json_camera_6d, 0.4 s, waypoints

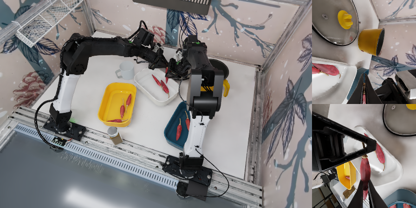R 59 -139 927, -54 26 80, 82 37 43, 11. L 62 -197 977, 85 35 40, 53 -45 -72, 4. Camera 842, 0 -56 -83
{"right": {"position": [0.059, -0.139, 0.927], "rotation": [0.181, -0.892, 0.415, 0.823, 0.368, 0.433], "gripper": 0.011}, "left": {"position": [0.062, -0.197, 0.977], "rotation": [0.071, -0.818, 0.571, 0.529, -0.454, -0.717], "gripper": 0.004}}

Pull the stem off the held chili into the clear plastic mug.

{"right": {"position": [0.147, -0.172, 0.925], "rotation": [0.171, -0.932, 0.319, 0.904, 0.277, 0.325], "gripper": 0.010}, "left": {"position": [-0.017, -0.227, 0.999], "rotation": [-0.165, -0.791, 0.590, 0.766, -0.479, -0.429], "gripper": 0.001}}
